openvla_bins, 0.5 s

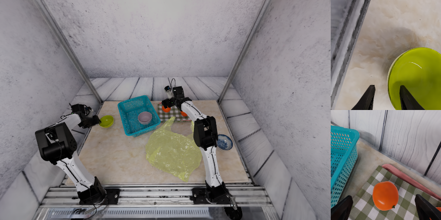R 17 -75 926, -45 -10 89, 81 -46 36, 94. L -530 100 903, 1 21 98, 93 -35 6, 34. Camera 804, -1 -66 -75

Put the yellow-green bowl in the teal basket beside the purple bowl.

186 159 43 122 139 114 255 128 130 131 129 128 128 92
